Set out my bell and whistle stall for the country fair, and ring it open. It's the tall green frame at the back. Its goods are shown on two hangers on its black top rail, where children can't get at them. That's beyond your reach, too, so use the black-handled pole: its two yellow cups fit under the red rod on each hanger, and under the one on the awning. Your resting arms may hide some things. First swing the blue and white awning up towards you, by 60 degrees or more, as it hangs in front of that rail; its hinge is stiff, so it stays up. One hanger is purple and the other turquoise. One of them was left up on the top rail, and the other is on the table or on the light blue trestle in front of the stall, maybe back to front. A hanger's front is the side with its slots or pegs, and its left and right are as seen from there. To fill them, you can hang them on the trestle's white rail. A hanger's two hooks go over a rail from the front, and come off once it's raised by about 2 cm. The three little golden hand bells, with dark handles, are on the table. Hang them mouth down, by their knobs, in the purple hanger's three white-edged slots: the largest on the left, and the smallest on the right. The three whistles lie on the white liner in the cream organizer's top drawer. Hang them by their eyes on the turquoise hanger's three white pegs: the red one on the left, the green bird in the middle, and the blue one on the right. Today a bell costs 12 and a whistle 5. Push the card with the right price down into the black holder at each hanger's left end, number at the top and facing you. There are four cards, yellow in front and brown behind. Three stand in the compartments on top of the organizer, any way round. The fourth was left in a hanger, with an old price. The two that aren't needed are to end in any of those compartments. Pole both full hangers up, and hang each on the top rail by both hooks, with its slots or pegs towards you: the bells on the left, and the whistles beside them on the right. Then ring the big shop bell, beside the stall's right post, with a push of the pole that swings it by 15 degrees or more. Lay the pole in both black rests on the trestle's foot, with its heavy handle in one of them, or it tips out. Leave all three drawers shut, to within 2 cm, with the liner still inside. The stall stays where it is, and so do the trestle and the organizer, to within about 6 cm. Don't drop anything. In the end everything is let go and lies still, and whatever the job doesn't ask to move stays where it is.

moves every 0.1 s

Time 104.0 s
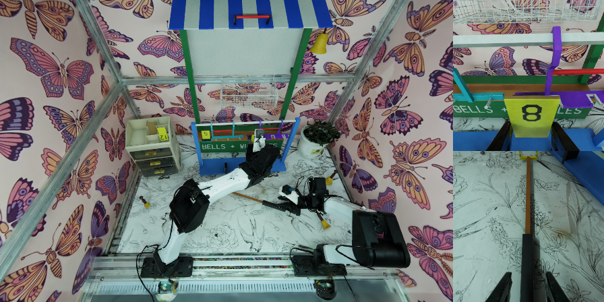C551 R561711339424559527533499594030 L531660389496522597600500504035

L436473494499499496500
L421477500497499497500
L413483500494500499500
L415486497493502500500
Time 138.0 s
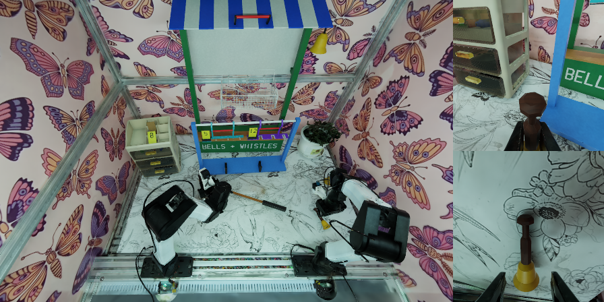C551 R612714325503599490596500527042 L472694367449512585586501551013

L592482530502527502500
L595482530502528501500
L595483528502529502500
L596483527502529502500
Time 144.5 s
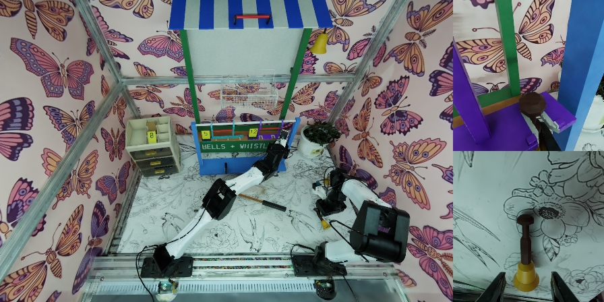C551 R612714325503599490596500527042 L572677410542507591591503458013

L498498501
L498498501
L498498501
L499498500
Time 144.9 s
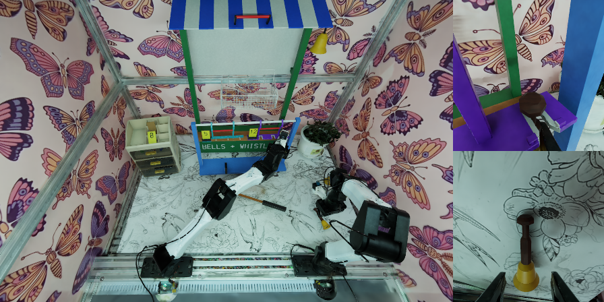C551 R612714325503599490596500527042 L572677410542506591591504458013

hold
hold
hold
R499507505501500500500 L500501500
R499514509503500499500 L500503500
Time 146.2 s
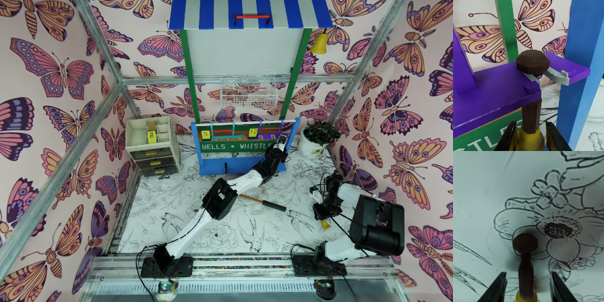C551 R612724325503600491597499526038 L571686409541509591591506458026

R500504500498500500488 L494468484504500495500
R500503500499500500488 L494462482504500495500
R500502501499500500488 L495462481504500495500
R499501501499500500488 L498463483504500495500
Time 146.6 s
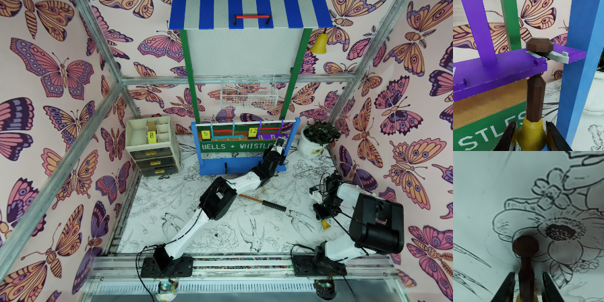C551 R611725324503599490597500526021 L568686405541510591591506459026

R499501501499500500488 L499465485504500495500
R500500501500500500490 L499466486504500496500
R501499502501500500492 L499467486503500496500
R501499502501500500493 L499466486503501496500
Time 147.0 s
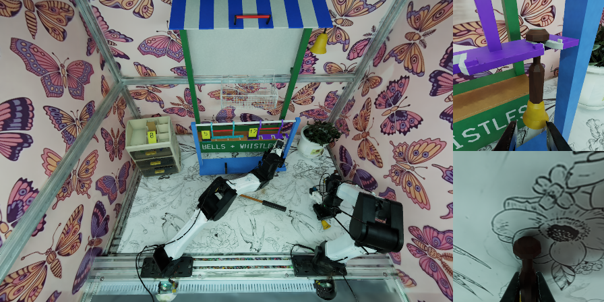C551 R611725324503599489597500525012 L567687403541511591591507459026

R501499502501500500495 L500464486503501495500
R500499502501500500495 L501463489504501495500
R500499502501500500504 L502463491504501495500
R500499502 L502465493504500495500
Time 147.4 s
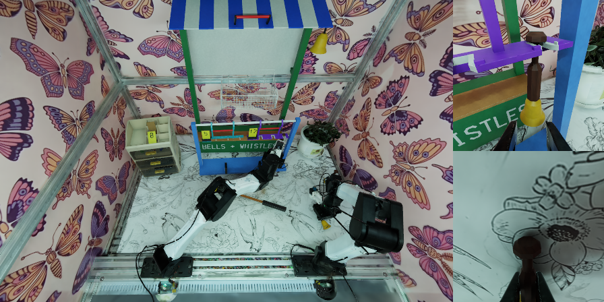C551 R611725324503599489597500525012 L566686402541510591591507458026

R501499502 L502466493503500495500
R501499502 L503466493503500495500
L503467493503501496500
L503469493503501496500
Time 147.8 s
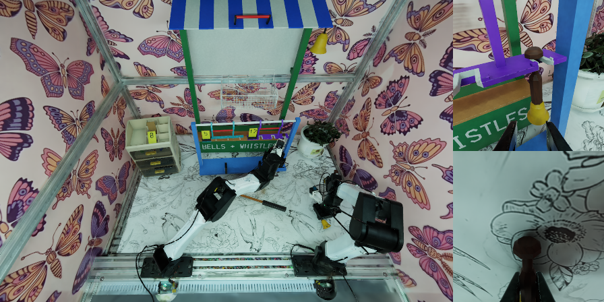C551 R612725325503599490597500525012 L567681400541508591591505458026

L501479496502500497500
L500493499
L500505501
L500509501
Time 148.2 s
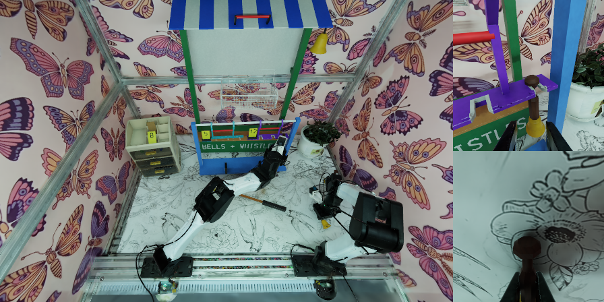C551 R612725325503599490597500525012 L567675399541505591591504458026

L500509501
L500508501
L500508501
L500508501
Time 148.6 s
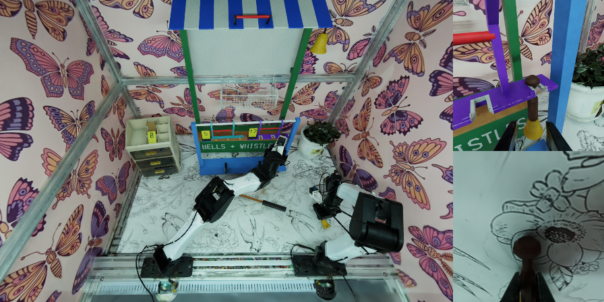C551 R612725325503599490597500525012 L567675399541505591591504458026

L500508501
L500508501
L500508501
L501508501
L501507501
L500507501
L500506501
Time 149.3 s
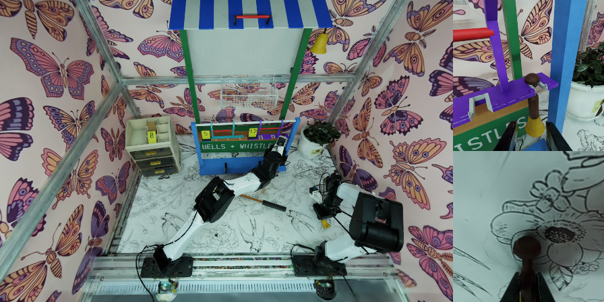C551 R612725325503599490597500525012 L567676400541505591591504458026

L500505501
L500503501
hold
hold
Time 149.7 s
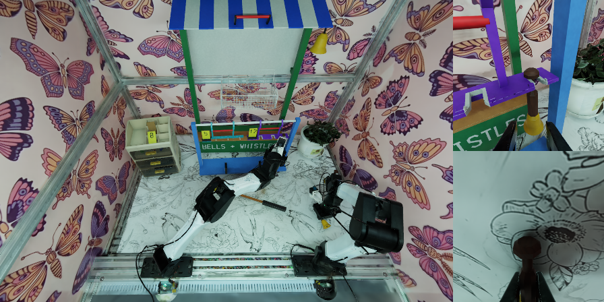C551 R612725325503599490597500525012 L567678400541506591591504458026

hold
L500498500
L500498500
R498490496498500501500 L489495499501499498500
R496480494497501502500 L478493498501497496500
R494470504503502502500 L458494493500495496500
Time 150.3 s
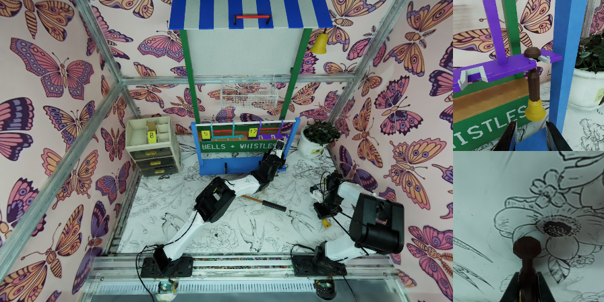C551 R612722325503599490597500525012 L565685398541511591591506458026

R492466514508503502500 L442481490501493495500
R483469526517504503500 L425461489503491492540
R474472536522504504500 L419450490506490489540
R466474544528504506500 L416452488506489489531
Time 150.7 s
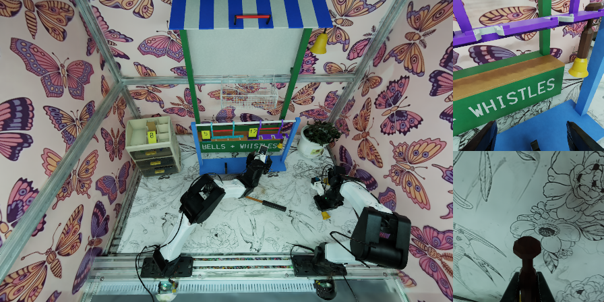C551 R609713331503600503597496524013 L545689394534517592593508464065

R464473552533505507500 L416461487504490491510
R464472558536506507500 L417469485502490493505
R463472559537506508500 L417471485502491494500
R463471559538506508500 L418471485502491494500
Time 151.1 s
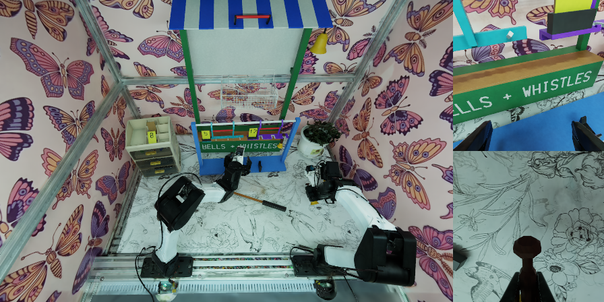C551 R596703347499592538598493520013 L514685389521519596597506477075

R464468560539506509500 L419472484502492494500
R465465560539506509500 L421474484501493495500
R467462560540506508500 L423476483500494495500
R469461557539506508500 L424480482499495496500
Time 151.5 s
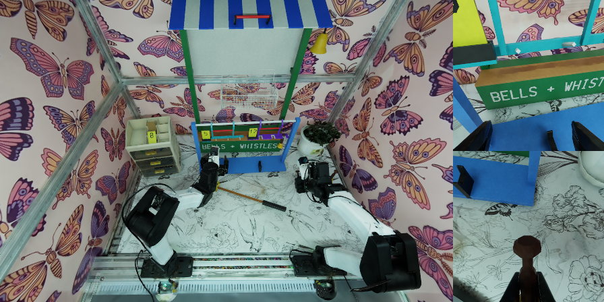C551 R584696361493575566598494517013 L485680385510520598599503489075

R471461554538506508500 L425484481498496497500
R473461552537506508500 L426488481497496498500
R474463549535506507500 L428490481496497499500
R476462545535506507500 L429491480496497499500
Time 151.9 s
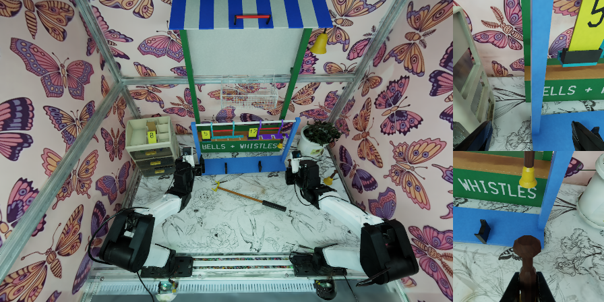C551 R574690374491554584599494514012 L457676381499522598600500501075

R477461543535506508500 L430492480496498499500
R478460540534506508500 L430493479496498500500
R478459538534505508500 L430493480497497500500
R478460536533505508500 L437493481498497501500
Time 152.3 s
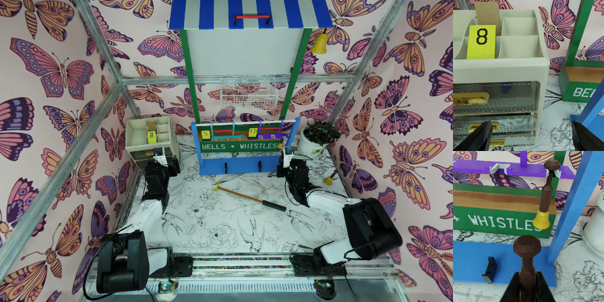C551 R567686384492535593599495511012 L432673376489524596599499512075

R477459536533504508500 L445492484498498501500
R478462534530504507500 L461490491500500501500
R479464531527503507500 L472485498503501502500
R487468526522503506500 L488485510504503502500
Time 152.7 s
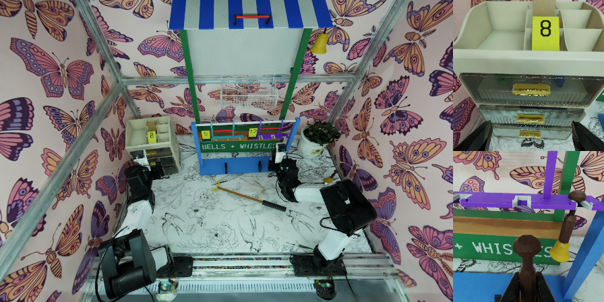C551 R559684395493514599600497508012 L412674372481528594598499520075

R495471523517503505500 L498492517502505502500
R500475515513502503500 L502490514503504502500
R501480508510502503500 L503484509505503503500
R501486503508501502500 L503479504507503503500
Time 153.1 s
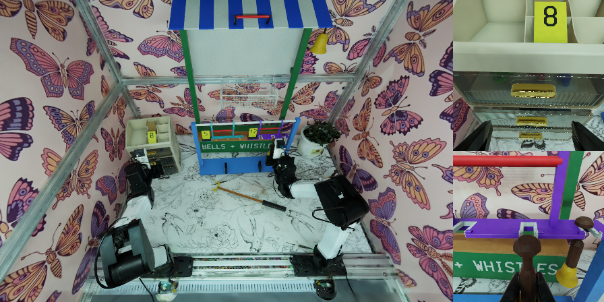C551 R558679399493506600600498507012 L412677375483532593598498519075

R501490502506501502500 L502478504507502503500
R501491502506501502500 L502479504507502503500
R501492502505501501500 L502480503506502503500
R501492502505501501500 L502481503506502503500
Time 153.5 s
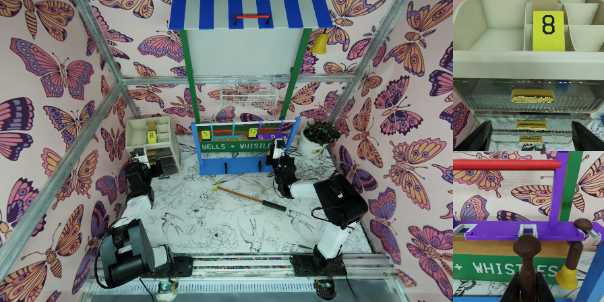C551 R558679399493505600600499507012 L412676375483530594598499519075

R501492502504501501500 L502485502504502502500
R501493501504500501500 L501490500503501501500
R500495501 L501494499
L500498499
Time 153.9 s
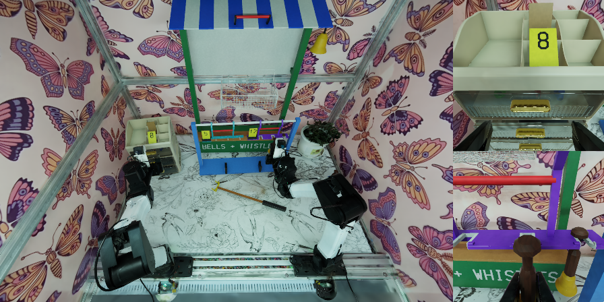C551 R558677400494500600600499506013 L412672376484526595599500517075

hold
L500502499
R500502500 L500502499
L500502499
L500503499
L500503499
L500503499
L500502499
L500502499
L500502499
L500503500
L500503500
L499503500
L500503500
L500502500
L500502500
R499504504498500500500
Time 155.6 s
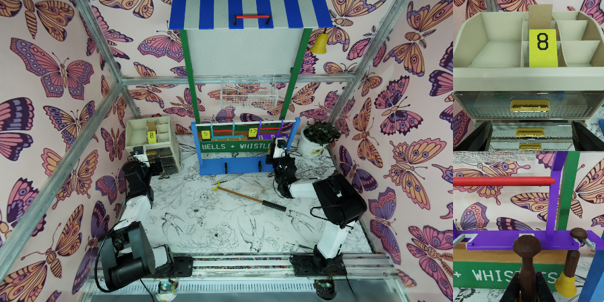C551 R558677400494500600600499506013 L412671376484526595599500517075

R498507509
R498505513
R498503514
R498499512
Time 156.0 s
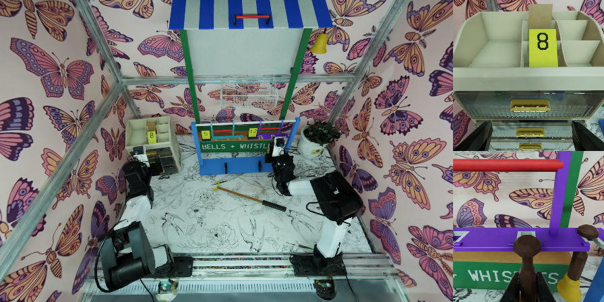C551 R558679404495502600600499505013 L412671376484526595599500517075

R498498509
R498498508
R498498508
R499497509
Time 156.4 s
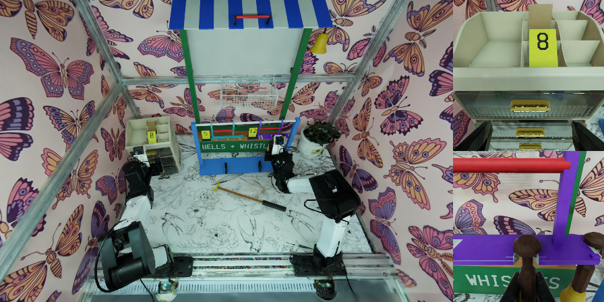C551 R557679406495502600600499505013 L412671376484526595599500517075

R499497510
R499498507
R499499504
hold
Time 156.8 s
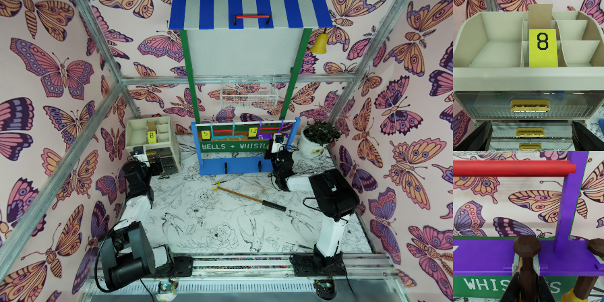C551 R557678408494502600600499506013 L412671376484526595599500517075

hold
hold
hold
hold
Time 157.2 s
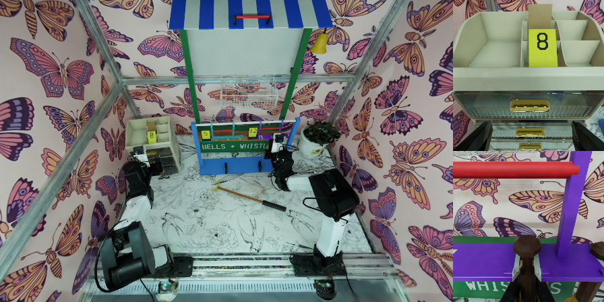C551 R557678408494502600600499506013 L412671376484526595599500517075

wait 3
R500502500
R500505500
R500505500500501500514
R500502500501501501514
R500499499501500501510
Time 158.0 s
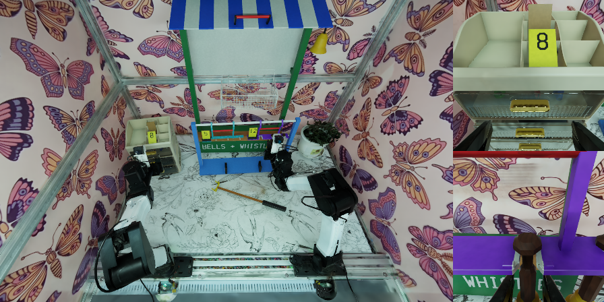C551 R557680408494503600600498506025 L412672376484526595599500517075

R500497499
R500496499
R500496499
R500495493
R500494486502501501500
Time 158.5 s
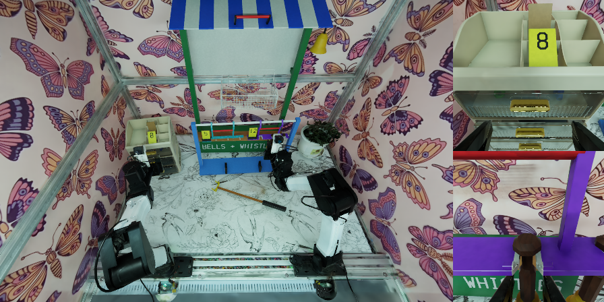C551 R557680408494503600600499506025 L412672376484526595599500517075

R500495476502500501500
R500494468
R504489465503498501500
R509487466504497502500
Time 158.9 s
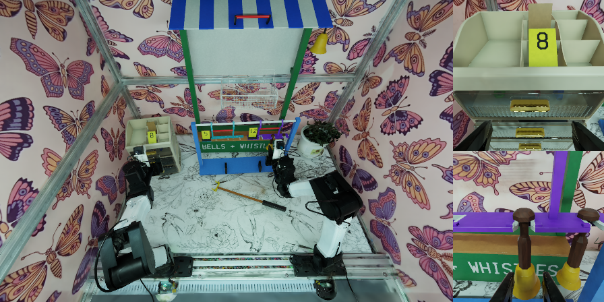C551 R558682401494505600600499506025 L412672376484526595599500517075

R527495467503497501500
R541504467501496501500
R557511466500497500515
R560512464500497500515
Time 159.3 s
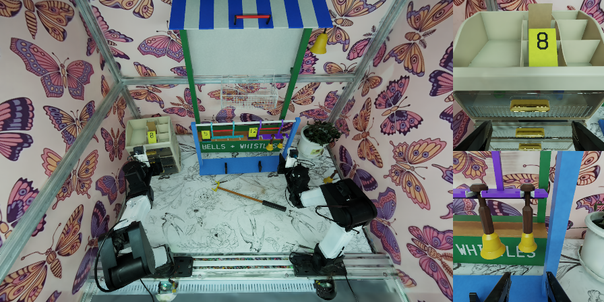C551 R572686391494507600600499506032 L412672376484526595599500517075

R557512462500495500508
R554511462501493499500
R552512463501493499500
R550513464500492498500
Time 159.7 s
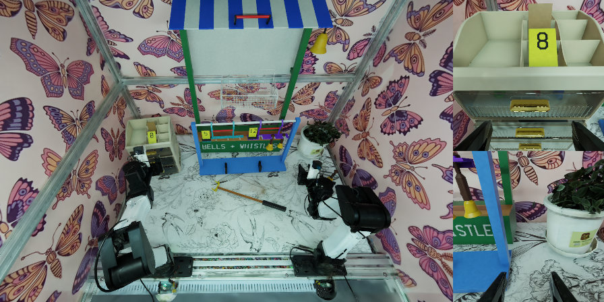C551 R596694380497512599600501502040 L412672376484526595599500517075

R547516466499492497500
R545521468497491497500
R546528470496492497500
R547531470495493498500
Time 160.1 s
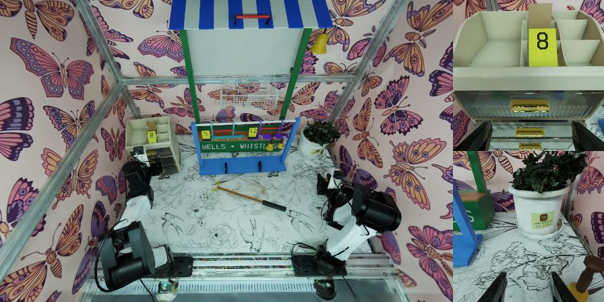C551 R622702369500515599600502499040 L412672376484526595599500517075

R544527475496495498500
R541519482498496498500
R529513492499496498500
R519513497498496499500
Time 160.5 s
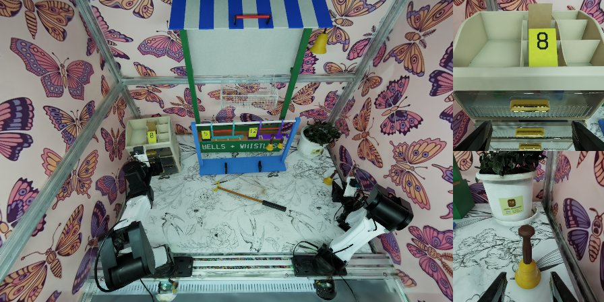C551 R639707364503516599600500496040 L412672376484526595599500517075

R503513507498495500500
R494512513497494500500
R491510510497495501500
R490508506497496501500
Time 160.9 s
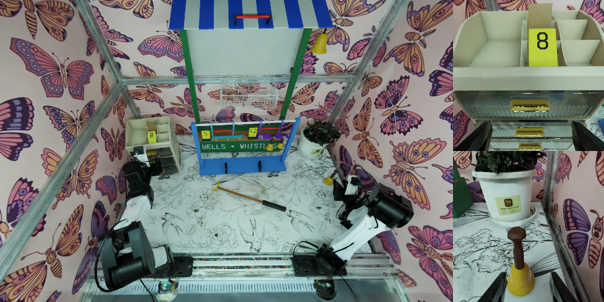C551 R641708367501516599600499499040 L412672376484526595599500517075

R491508501497497501500
R492509500497498501500
R492508500497498501500
R492508500497498501500
